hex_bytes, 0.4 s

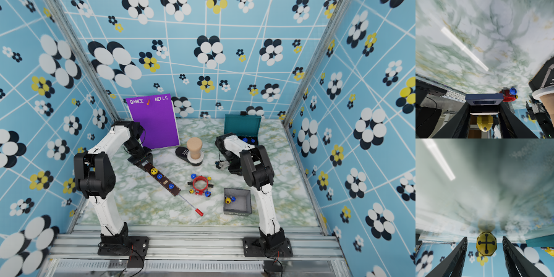R 184 860 472, 50 86 -11, 17 2 98, 57. L -296 765 435, 28 93 -24, 62 1 78, 40. Camera 880, 0 78 63, 100 0 0

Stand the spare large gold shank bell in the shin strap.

7FC8038047F68047F6FFF800800800800800800FFF
